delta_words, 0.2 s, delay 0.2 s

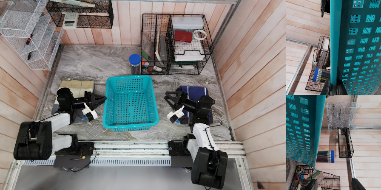R 135 746 391, -89 0 45, 0 -100 0, 46. L -187 781 388, 98 4 21, 2 97 -26, 6. Camera 950, 2 88 47, 100 -2 0

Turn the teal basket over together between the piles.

R right 0 L right 10 up 32 away 7 tipaway 13 cw 3 close 6
